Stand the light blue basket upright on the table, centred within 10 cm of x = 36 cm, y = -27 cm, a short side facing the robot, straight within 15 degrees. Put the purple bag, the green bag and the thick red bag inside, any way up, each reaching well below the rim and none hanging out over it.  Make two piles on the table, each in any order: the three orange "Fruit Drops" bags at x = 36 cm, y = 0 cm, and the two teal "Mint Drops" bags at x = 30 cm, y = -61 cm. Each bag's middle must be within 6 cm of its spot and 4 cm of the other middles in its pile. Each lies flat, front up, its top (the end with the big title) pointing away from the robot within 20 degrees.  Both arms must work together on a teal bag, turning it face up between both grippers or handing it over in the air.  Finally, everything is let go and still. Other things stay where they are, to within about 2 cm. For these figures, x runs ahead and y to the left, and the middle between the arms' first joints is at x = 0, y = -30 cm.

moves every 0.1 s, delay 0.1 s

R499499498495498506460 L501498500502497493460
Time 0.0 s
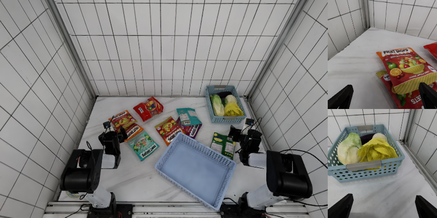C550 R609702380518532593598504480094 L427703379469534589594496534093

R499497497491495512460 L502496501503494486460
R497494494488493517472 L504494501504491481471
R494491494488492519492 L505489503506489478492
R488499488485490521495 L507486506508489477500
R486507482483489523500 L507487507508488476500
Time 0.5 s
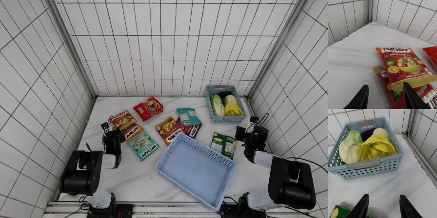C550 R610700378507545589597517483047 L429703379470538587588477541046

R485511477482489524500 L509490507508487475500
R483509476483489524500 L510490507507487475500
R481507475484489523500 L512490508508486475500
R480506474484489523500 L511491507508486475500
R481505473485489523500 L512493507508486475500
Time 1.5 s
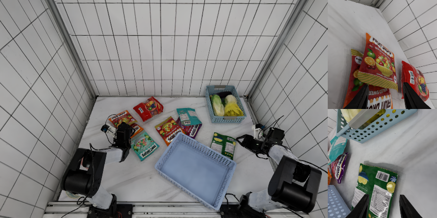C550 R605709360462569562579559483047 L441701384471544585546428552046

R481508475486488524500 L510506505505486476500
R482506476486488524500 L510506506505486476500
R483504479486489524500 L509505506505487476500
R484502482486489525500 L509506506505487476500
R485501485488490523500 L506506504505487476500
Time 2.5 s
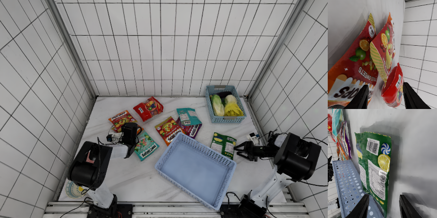C550 R601717351428561535556580477047 L446708385474550582489414549046

R492505496498499506500 L501505506502498496500
R493507496498500506500 L501506506502499497500
R494509496498500505500 L501504506
R495509495498499503500 L501502505
R495509494497499503500 L501500504
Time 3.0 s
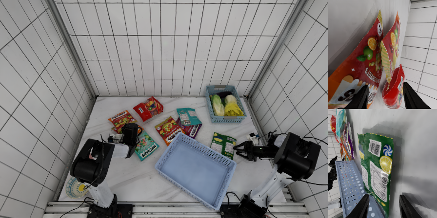C550 R600717352427557536553582477046 L447710386474550582487414549046

R495509494497499502500 L501500503
R496509493496499502500 L501500503
R496509493496499501500 L501501502
R496509493496498501500 L501501502
R496509493496498501500 L501500502
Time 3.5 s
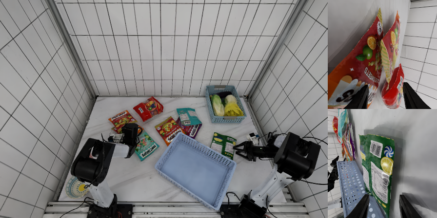C550 R600717352426556537551583478046 L447710386474550583486413548046

R496508493496498500500 L501499502
R497508493496498499500 L500498502
R498508493496498499500 L500498501
R497508493496498499500 L500498501
R497508493496498499500
R497508493496498499500
R497508493496498499500
R498508493496498499500
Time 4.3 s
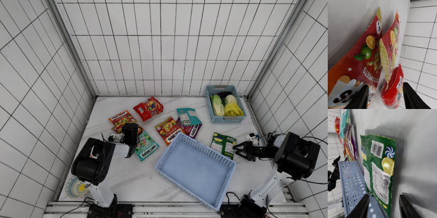C550 R600717353425555537550584478046 L447709387475549583486413547046

R498508493496498499500
R497504494496498499500 L498500505
R497500495496498499500 L496501511
R493500496496498499500 L495501516
R489500498496498499500 L492504517
R485500500496498499500 L493504515
R485500501496499499500 L494504513498501502500
R488500500497500498500 L495504510498501502500
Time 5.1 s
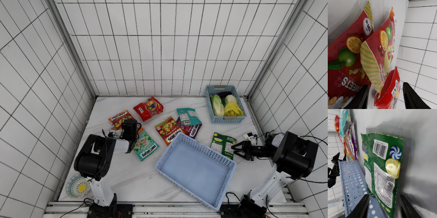C550 R596717353424554535550584478046 L446709394475548584484412546046

R493500499497500498500 L496505506497501502500
R494500499497500498500 L496505505497501502500
R493500500497500498500 L496505505497501502500
R491500500498500498500 L495505507498501502500
R490500500498499498500 L494505507498501502500
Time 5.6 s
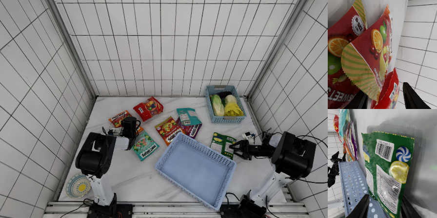C550 R594717354424555535550583477046 L445709397475549584484413546046

R492501500497500498500 L495505505
R494501499497500498500 L497504503
R496501498497500498500 L498503501
R497500497 L498504500
R497500497 L498504500
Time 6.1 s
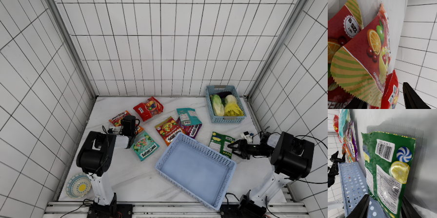C550 R593717355425555536550583477046 L444709399475549584485413546046

R497500497 L498504499
R498500497 L498504499
R499500497 L498503499
R499500497 L499502499
R499500497
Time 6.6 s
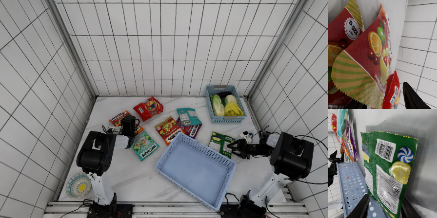C550 R592717355426557535552582477046 L444710399475549583486413548046

R499500497
R499500497
R499500497
R499500498
R500500498
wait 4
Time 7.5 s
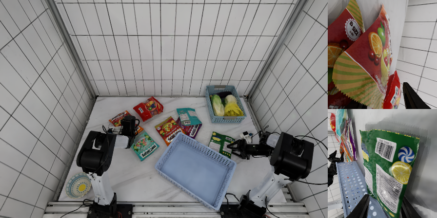C550 R592717354426557534552582476046 L444710399475550583486413548046

hold
hold
hold
hold
R501499501501500501460 L500500500500500500460
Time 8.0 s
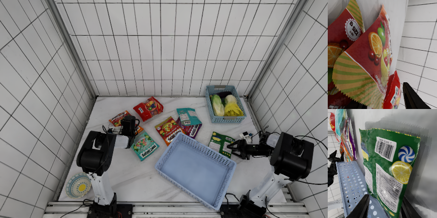C550 R592717354425557534552582475046 L444710399475550583486413548046

R500499501501500501460 L500500500500500500460
R499496503502500502475 L500499500500499500473
R499495504503500501492 L499497501501499500489
R503488508503500501492 L500493501501499500490
R506482511503500501493 L500489501501499500490
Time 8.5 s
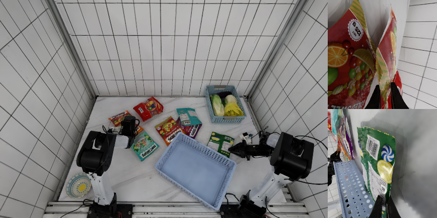C550 R592717353426559532553581473008 L444710398475551582487414549011

R514474519503500501493 L500477501
R519468526505500502493 L500466501
R519459526505500503493 L500453501
R514453520504500503493 L500442503504499499490
R505462511503500504493 L500449505505499499490
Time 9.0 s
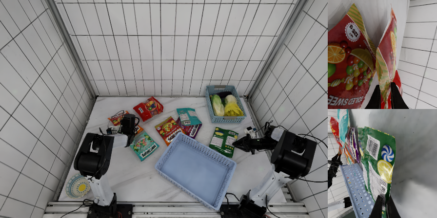C550 R599709360427561532555579474008 L443705398474554580487416552011

R500474505503500504493 L500462505505499499490
R497484502503500504493 L500478503504499499490
R498486505504501503493 L501484503503499499490
R500487507506501503493 L501481504505500499490
R500487508506501502493 L501480505506500499490
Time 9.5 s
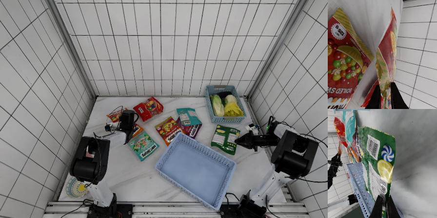C550 R599705359426561529554579472008 L443700397474554580487416553011

R500487508506501502493 L501479506506500499490
R500487508506501502493 L501480506506500499490
R500488507505501502493 L501485505505500499490
R500490505504501502493 L501492503503500500490
R500493503503500501493 L500498501
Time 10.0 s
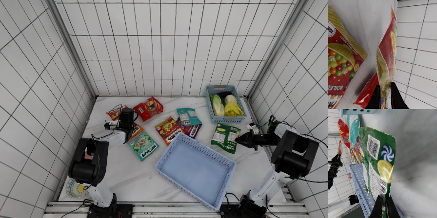C550 R599703361425558532552581474008 L443695399475551583486414549011

R500496501
hold
hold
hold
L500502500
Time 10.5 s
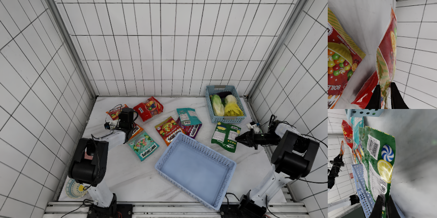C550 R599702361425557533552582476008 L444695399475550583486413548011

L500502499
L499503499
R499486499500501499493 L496500502499503500490
R498471498500502499493 L492498504499506500490
R497457498500503500493 L490496506499509500490
R497466498499503500493 L493495505500508500490
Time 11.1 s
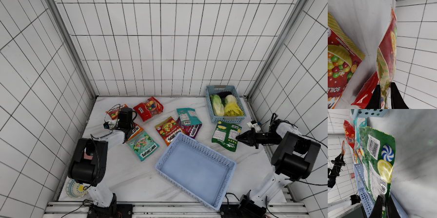C550 R599695361426557535553582478008 L441695400476551583487414549011

R493468496496503502493 L493494509501509500490
R489470493494503503493 L491493512501511500490
R488464492495504503493 L485492516502512499490
R489470494497503502493 L488493514502510499490
R485470492497503502493 L491497515501510499490
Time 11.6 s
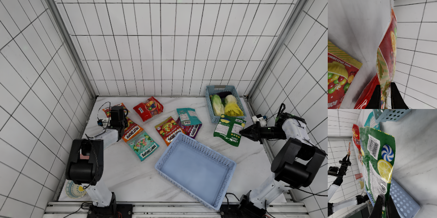C550 R597679360428558539553582476008 L432692403483550585491413549011

R481470491496503502493 L493503516500511500490
R478466490496504502493 L489506518499512500490
R483473493497503502493 L491508514499510500490
R482474492497503502493 L489508513499509499490
R479477491496504502493 L490508514499510499490
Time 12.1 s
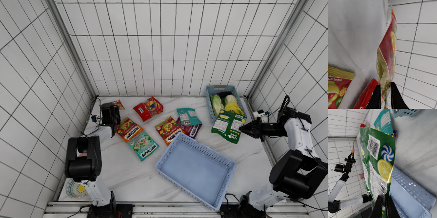C550 R591668356429558540552582475008 L426693407488550586494413549011

R473474488496504502493 L487508518499511499490
R479479491497503501493 L490508514499509499490
R478483490497504501493 L490510513499509499490
R476487491496505501493 L491511512498510499490
R469486488497505501493 L488512516498511499490
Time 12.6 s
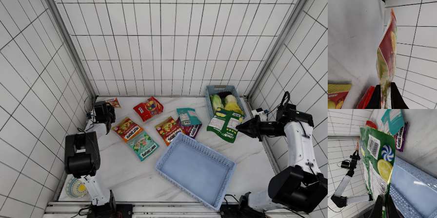C550 R580658350428557541549582472008 L420693412494549587498413549011

R478492492498504500493 L490512512498509499490
R479499494497506499493 L490514511498510499490
R478505496497506498493 L492516511497511498490
R471507493497506497493 L489516514497512498490
R481503499499506497493 L491515510497510498490
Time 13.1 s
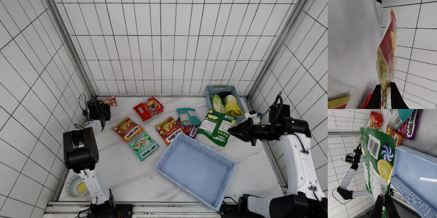C550 R566653340427556539548583470008 L412694418500548588501412548011

R482506502501508497493 L493517508497511498490
R479512504500509497493 L495519508497513498490
R471517500500509496493 L493520510498515498490
R481509506502509497493 L495519507498512498490
R484511512504511497493 L500521503497510498490
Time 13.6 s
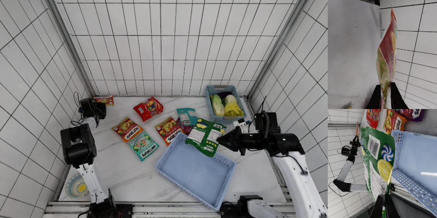C550 R553655330427558535550581469008 L405697421507549587506413548011

R483517515505512498493 L507521501497510498490
R475525509504510497493 L507523502498510497490
R482515513506510498493 L508520502498509497490
R485514519508512499494 L507520501498507497490
R485518522509513500494 L505516501499505498490
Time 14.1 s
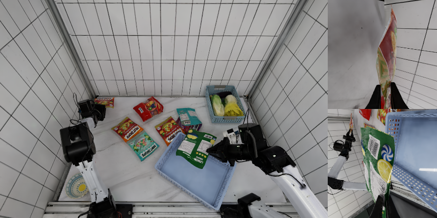C550 R545664325430562535551578465007 L406702422513550585509414550011

R480528516508511500494 L504515501500504498490
R484518518508511501494 L503514501500504498490
R487516523510512502494 L503516501500504498490
R487517525511512503494 L504518500500504498490
R485526521511510503494 L504520500500504498490
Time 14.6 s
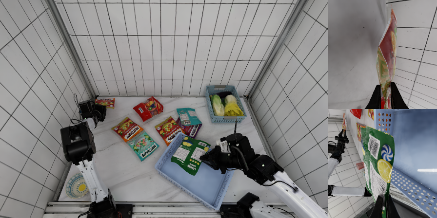C550 R539678322433564536553576463007 L406704422513550586509413549011

R487517520510509503494 L504519499499504498490
R489516523511509504494 L505520498499504497490
R490516525512509506494 L505520497499503497490
R490526523512508505494 L505521497499503497490
R492518521511508505494 L505521496498503497490
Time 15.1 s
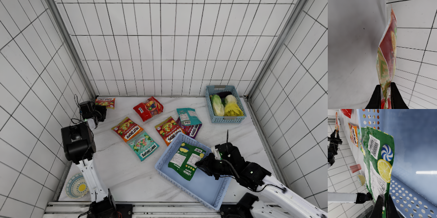C550 R537693320434566536554575462007 L406705423513549586510413548011

R492514523511507505494 L505521496498503497490
R491511525512507506494 L505519496498503497490
R492515524511507505494 L505518496498503497490
R494515522511507505494 L505518496497503497490
R494509522511507505494 L505519496497503497490
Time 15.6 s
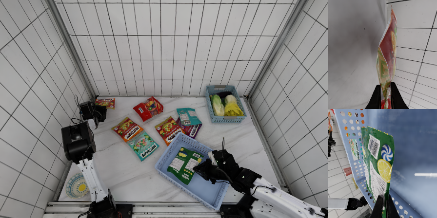C550 R536706320434566536554575461007 L406706423513548586510413547011

R494502522512507505494 L505517496497503497490
R493497522512506506494 L503512497498502498490
R494496521511506505494 L502503499
R496498519510506504494 L501498500
R497499518509506504494
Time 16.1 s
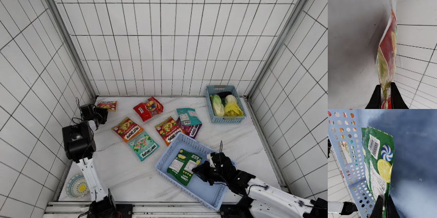C550 R536710321433564538553576463007 L407710422517550585509414550011

R497500517509506504494
R497501517509506503494
R497497517509506503494
R497493518509506504494
R497491517509506504494
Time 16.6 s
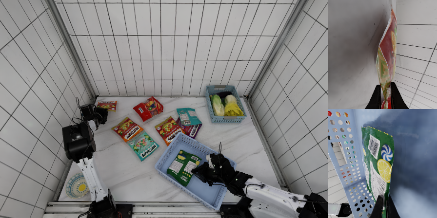C550 R535712322433564538552577463007 L407710422517550585509414550011

R498492516509506503494
R499494516508507503494
R500494515508506502494
R499493514507506503494
R497490513507504503494
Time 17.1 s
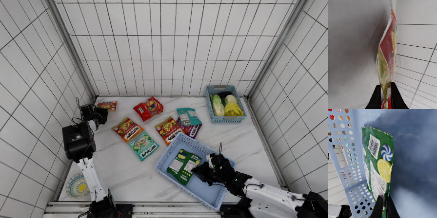C550 R536713323434563541551578463007 L407710422517550585509414550011

R497490511506503503494
R497491507505502503494
R497493504503501502494
R498496502
R499498501
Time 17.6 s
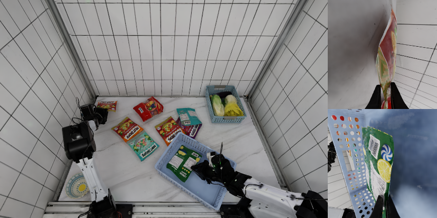C550 R535711326434559547548580466007 L407710422517550585509414550011

hold
hold
hold
R500500499500499500530 L499499500500500500540
R501500499500499500530 L499499499500500500540
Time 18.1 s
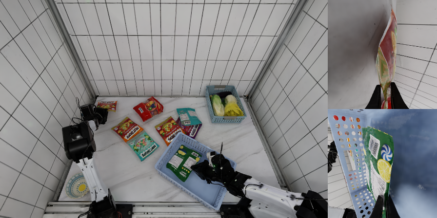C550 R535711326434559547548581466025 L407710422517550585509413549034

R497508501500499500521 L498501492500500500540
R494516503 L498504484499500499540
R504516496496499494500 L496502474499500499536
R516511488492500489500 L494495469500500499518
R522489484493500490500 L494475473
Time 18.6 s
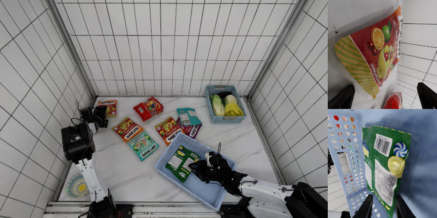C550 R535714326435561546550579465036 L406712415516551585509414550090

R523479483493499489500 L496461478
R522478489491503489500 L505462489499506500500
R520483494489506488500 L513473493496511500500
R517486499489510489500 L518488495492514499500
R516489511490512490500 L526497497490515499500
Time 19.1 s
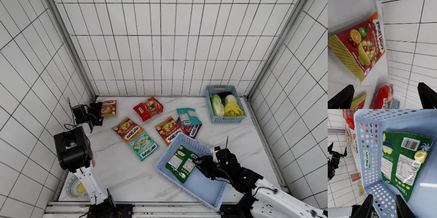C550 R537695327437560549549580465036 L405697412519547586515412545090

R516490521491513492500 L534499497490515498500
R514491528491513493500 L538499498491515499500
R512496521493510494500 L535501497492513498500
R510496522494509495500 L535501498493512498500
R510495527495509496500 L535502499493511499500
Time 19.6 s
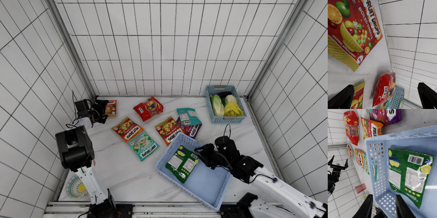C550 R539688337446565554547576455036 L416695413531552579523415547090

R510493536495511496500 L538501501493511499500
R508495528495508496500 L534502501494510499500
R506497528496507497500 L534506500493510499500
R507500531496508497500 L533510499492509499500
R507501538496509497500 L537512501492510499500
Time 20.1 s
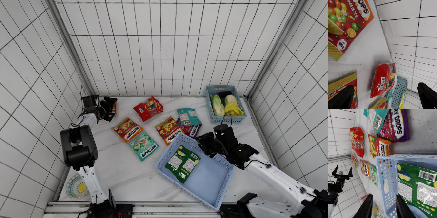C550 R541684352453566558542575449036 L427692415539554574531416545090

R506501530497508498500 L531514500492508499500
R505501533498508498500 L532519501491509499500
R506502536498509499500 L532524500490509499500
R506505544498510499500 L536526502489510499500
R506506535498509499500 L531524499490509499500
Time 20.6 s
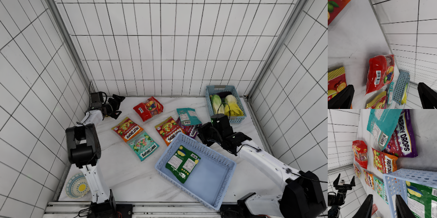C550 R542684367459567562538574444036 L440692418546556569537417542090

R505511533498509499500 L531525499490509499500
R505515534498510499500 L531527498490510499500
R506520541498512498500 L534529500490512500500
R507518532498510498500 L529528498490510500500
R507524527499511499500 L527530496489511500500
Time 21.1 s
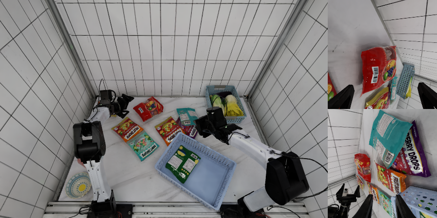C550 R542689381465568565532573440036 L452695420553559561544419539090

R506530524499511499500 L522531495489512500500
R506537525499512499500 L520533496489513500500
R507537519498510498500 L518532493489511500500
R507533512498509498500 L515531489489509499500
R507530507498508499500 L512527489490507499500
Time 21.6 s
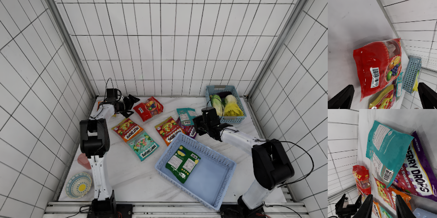C550 R542698389471567569526575439036 L457701422558562552551422537090

R507532503497507498500 L508524491491505498500
R508534500496506498500 L507523492492504498500
R507532498496506497500 L507523492492503498500
R507528497496505497500 L506522492492503498500
R507524497496504497500 L506521493492503498500
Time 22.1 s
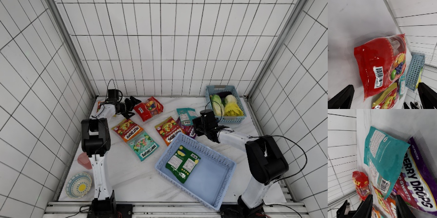C550 R543703392475565572521576439036 L458703421560563550552422535090

R506525496495503497500 L506523493492503498500
R505526495495502497500 L506524493492502498500
R505529495494502497500 L507524494492502498500
R505529494494502497500 L507523494492501498500
R505526494494502497500 L506522494492501498500
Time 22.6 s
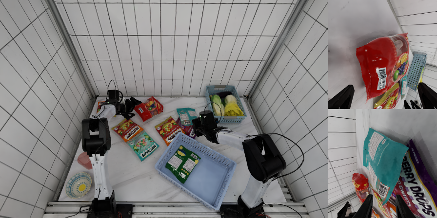C550 R543706393475564572521577439036 L458705421560563549553423536090

R506523493494502497500 L506520494493501498500
R506521493494502496500 L505519494493501498500
R506521492494502496500 L505519494493501498500
R506521492494502496500 L505520493492501498500
R506521492494502496500 L505517494493501498500
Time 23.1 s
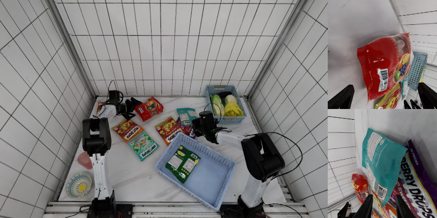C550 R543707393475564572520577439036 L459708421560564548553423536090

R505519492494501497500 L504511494495501498500
R504514494496501498500 L502502497497500499500
R502507495497500499500 L501497499
R501503497 L500496500
R500501498 L500497501
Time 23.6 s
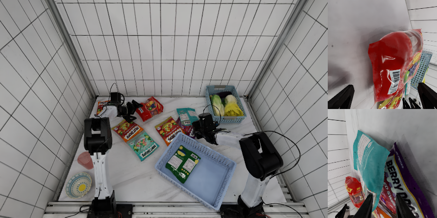C550 R545711391478568570521573435036 L460711419562566544552425540090

R500500499 L500497501
L500497501
L500498500
hold
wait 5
R498499506500500500511 L503500502
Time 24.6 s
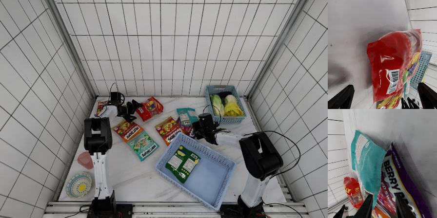C550 R545712391478569569522573435036 L460711419562566544552425540090

R496500511500500500511 L508501504
R494499517501500500506 L512502507
R493501519 L513503511
R494502518 L511504514
R495502516 L507510513
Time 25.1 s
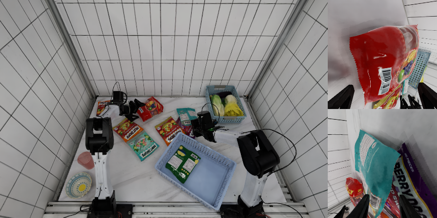C550 R543711396478567570521574436046 L465708421563564544552424538090

R497503514 L505514511
R498503509 L502514508
R499503509 L503511508
R499503509 L503510508
R498502511 L504510510
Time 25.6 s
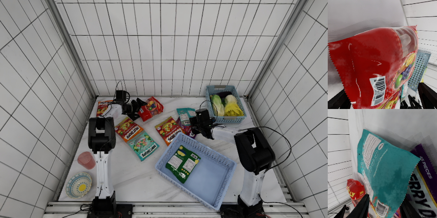C550 R541711399478568570521574436046 L467710423562565544552424540090

R497503511 L506510510
R498503508 L505509508
R500502506 L504507506
R501502504 L503506505
R501502504 L502506505
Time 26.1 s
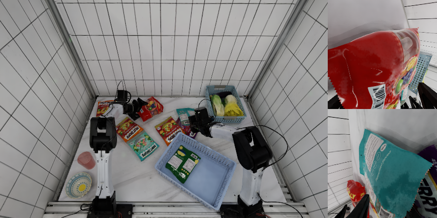C550 R540711401478568570521574436046 L468711424561566544552425541090

R500502504 L502505504
R500501504 L501503503
R500502502 L500501502
L498500502
L498500501
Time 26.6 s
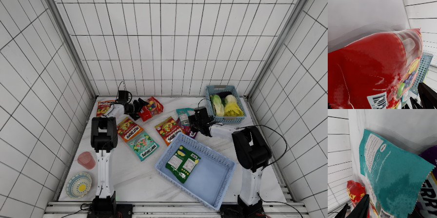C550 R540711402478568570521573435046 L469713425562566544552425540090

L498500501
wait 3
R500500500499500500460 L499500501500500500460
R501499500499500500460 L499499501500500500460
R500497501500500500474 L500496500501501499460
R503506495497500499483 L500496499500501500460
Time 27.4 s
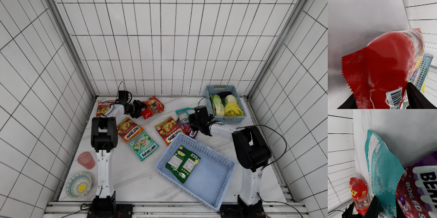C550 R539710403477566571521575437018 L469713426561565544552424540052

R503494494497501499483 L500486498500500500460
R503481494497501499483 L500474498500500500460
R503465494497501499490 L500458498500500500460
R503451494 L500443498
R502454494 L500448498501501500460
